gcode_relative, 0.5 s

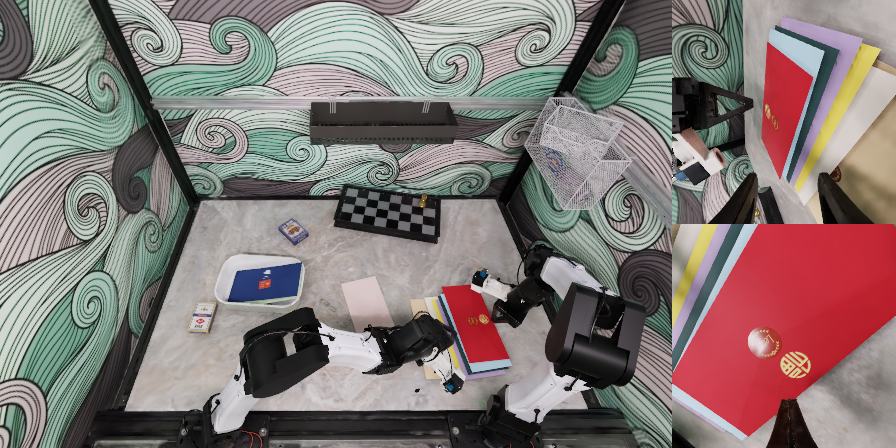R 251 -372 49, -2 24 -97, 71 -68 -18, 0. L 191 -222 67, 35 -78 -52, -21 48 -85, 47. Camera -128 53 884, 65 0 -76, -1 -100 0

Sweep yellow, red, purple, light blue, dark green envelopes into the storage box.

T1 G91 G1 X0.6 Y-7.0 Z-0.4 A-0.7 B-0.1 C1.1 S0.0
T2 G91 G1 X0.0 Y0.0 Z0.0 A0.0 B0.0 C0.0 S47.9
